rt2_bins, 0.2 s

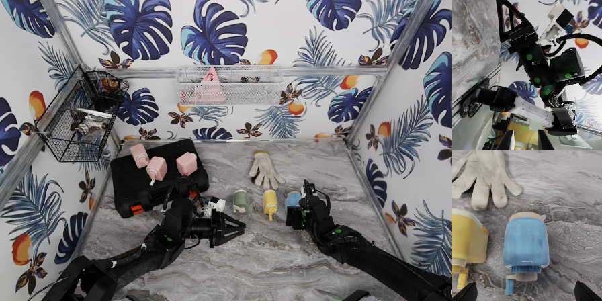R 314 -218 107, 76 -3 -65, -4 -100 1, 84. L 209 7 199, 2 -99 -12, 23 -12 97, 21. Camera -96 56 872, 67 -1 -74, -2 -100 0

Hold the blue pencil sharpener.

0 129 128 127 128 128 128 27 128 128 128 128 128 128 201
